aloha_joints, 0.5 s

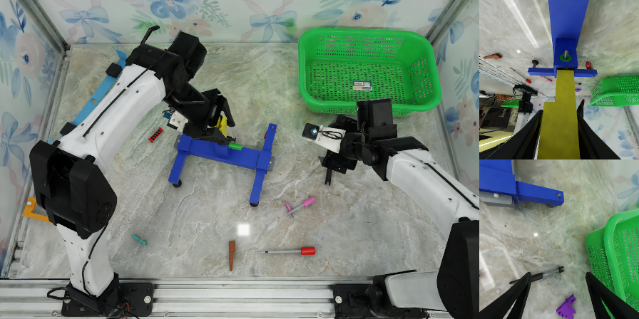R joints 9 87 51 -21 -13 -64, 361 -211 98, 48 31 -82, 87 -31 39, 80. L joints -24 118 110 -74 37 -102, 347 38 181, -15 -59 -79, 97 -26 1, 46. Camera -2 0 844, 39 1 -92, 0 -100 -1
[-0.425, 2.063, 1.924, -1.291, 0.644, -1.779, 0.50, 0.153, 1.525, 0.893, -0.360, -0.235, -1.111, 0.86]

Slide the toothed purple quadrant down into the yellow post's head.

[-0.425, 2.063, 1.924, -1.291, 0.644, -1.779, 0.49, 0.091, 1.660, 1.089, -0.654, 0.026, -1.467, 0.95]
